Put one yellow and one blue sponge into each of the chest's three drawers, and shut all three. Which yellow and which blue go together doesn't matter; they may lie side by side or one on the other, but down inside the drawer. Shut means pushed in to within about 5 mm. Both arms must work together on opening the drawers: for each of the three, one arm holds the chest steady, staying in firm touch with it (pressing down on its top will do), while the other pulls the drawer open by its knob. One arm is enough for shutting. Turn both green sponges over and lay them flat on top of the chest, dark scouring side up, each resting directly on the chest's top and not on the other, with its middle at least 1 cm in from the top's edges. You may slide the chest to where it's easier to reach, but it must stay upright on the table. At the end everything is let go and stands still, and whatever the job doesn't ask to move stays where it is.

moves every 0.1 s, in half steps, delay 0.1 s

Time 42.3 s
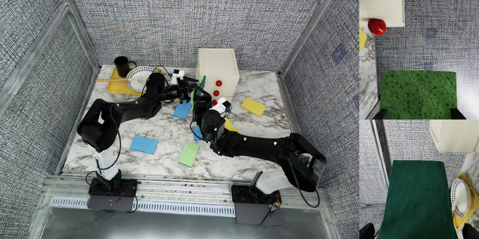C557 R518658382480500598501600500074 L523658391597500523499400500057

R502500500500500500460
R502502500500500500460
R502502500500500500460
R500502500500500500460
R500502500500500500460
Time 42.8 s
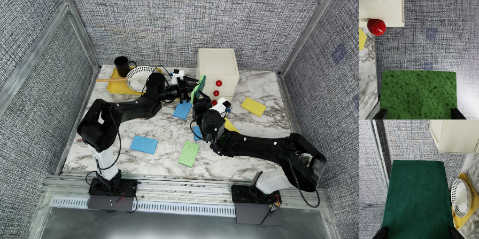C557 R518658382480500598501600500056 L524658391597500523500400500057

hold
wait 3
L500502498500500502537
L500502498498500502537
L498502498498500502531
L498500498
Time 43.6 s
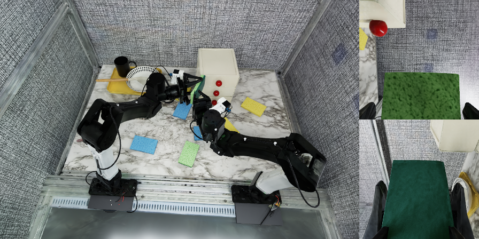C557 R518658382479500598501600500056 L523658392597501523500400501092

hold
L500496498
L500494498
R516502497498500496490 L478496499
R530500492498500492490 L456498502502500500500
R542494496497500482490 L448506497504498508500
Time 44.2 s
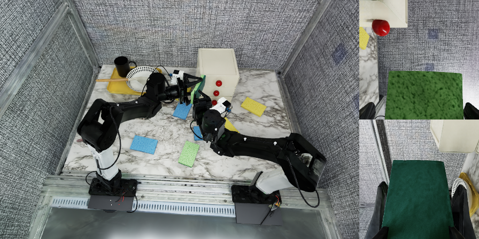C557 R520658383480501598502600500056 L522659392597501523501400502092

R546484498499500474490 L445510491507498516500
R542480502496498466490 L463522474509500528500
R538486504494496458490 L474536461512500539500
R534488506491494452490 L481560451509500548500
R532480508491492450490 L485578447507500556500
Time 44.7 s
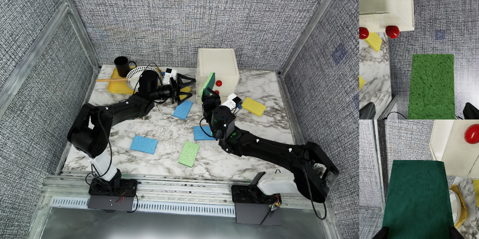C557 R531655385483507598522598497056 L514661389595516526518402493092

R532474508491492450490 L489590441505500558500
R532476506491492448490 L489596439505500562500
R530480508489490446490 L487592437507502562500
R531482510487490445490 L485588437507502562500
R527480519487488443490 L483584439507502560500
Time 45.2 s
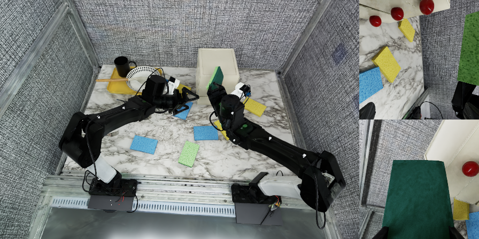C557 R537652388484516597547588493056 L515673377587544524547413488092

R523478521485488443490 L481580441509502560500
R518482533483486443490 L481574443509500560500
R510494544481486441490 L481568445511500559500
R505504556477486439490 L483562449511500557500
R501506560477484441490 L481558453513500557500
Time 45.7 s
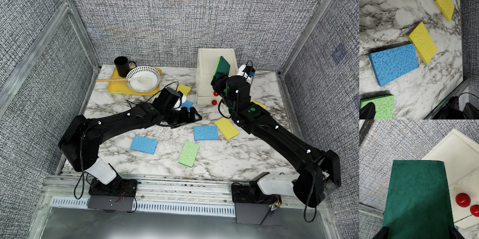C557 R542647398487528595573568489056 L516687363568570522573435481092

R498502568477484443490 L480560457513500557500
R498502572479486445490 L478564459513498557500
R495504548484488459490 L475558475508496546500
R494508546484488461490 L473554477510496546500
R495510552482488459490 L477548475512496545500
